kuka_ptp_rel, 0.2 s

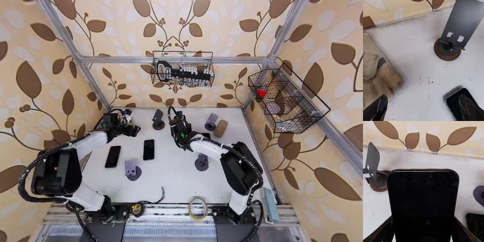R joints 40 106 71 -5 29 18, 430 -44 152, 83 7 -55, 11 -99 5, 71. L joints -1 96 59 -9 15 14, 445 259 129, 68 -26 -68, -36 -93 1, 92. Camera -59 -56 801, 64 1 -77, 1 -100 0

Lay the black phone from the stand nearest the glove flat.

R: PTP_REL {A1 2.24, A2 4.08, A3 8.07, A4 -14.25, A5 -4.00, A6 5.80}
R: GRIP(57.8)
L: GRIP(93.2)
